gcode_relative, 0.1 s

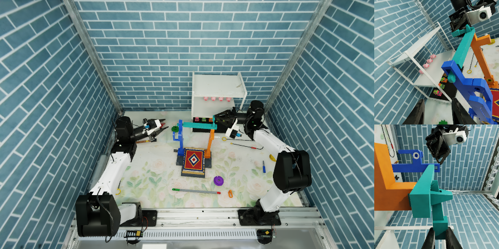R 389 -93 319, 6 100 0, -2 0 100, 15. L 346 160 322, 49 -87 -6, -76 -39 -53, 35. Camera -122 58 892, 63 -1 -78, -1 -100 0

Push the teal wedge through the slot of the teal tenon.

T1 G91 G1 X-2.8 Y0.6 Z0.0 A0.0 B0.0 C0.0 S0.0
T2 G91 G1 X0.0 Y0.0 Z0.0 A0.0 B0.0 C0.0 S35.1
